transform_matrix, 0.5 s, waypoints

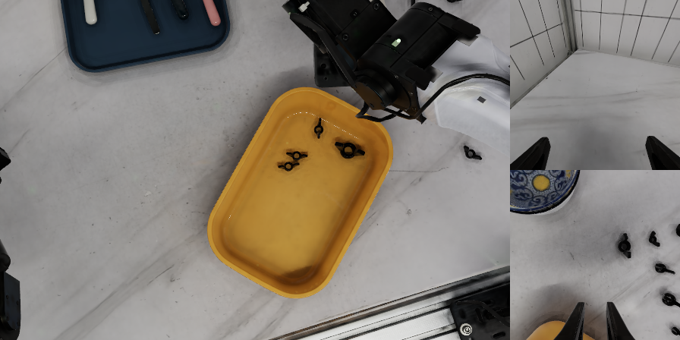R 365 -171 91, 41 -15 -90, -25 -97 5, 23. L 395 349 99, 89 33 -32, 35 -94 3, 91. Camera 156 8 772, 14 -3 -99, -29 -96 -1
right matrix: 0.876 -0.251 0.412 0.365 -0.205 -0.967 -0.153 -0.171 0.436 0.050 -0.898 0.091; gripper: 0.023
left matrix: 0.293 0.353 0.889 0.395 0.139 -0.935 0.325 0.349 0.946 0.028 -0.323 0.099; gripper: 0.091

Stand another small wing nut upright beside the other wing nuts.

right matrix: 0.606 -0.670 0.429 0.286 -0.545 -0.743 -0.389 -0.106 0.579 0.002 -0.816 0.087; gripper: 0.024
left matrix: 0.292 0.353 0.889 0.395 0.139 -0.935 0.326 0.349 0.946 0.029 -0.322 0.099; gripper: 0.092
